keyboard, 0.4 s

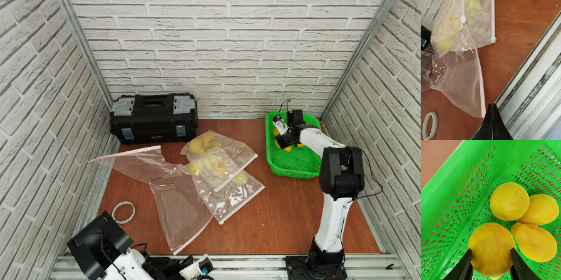R 355 808 657, 3 85 53, 89 -27 37, 43. L -68 811 143, 26 62 74, 56 53 -64, 0. Camera 883, 0 78 63, 100 0 0

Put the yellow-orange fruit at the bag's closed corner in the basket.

R> a1 f1 z24
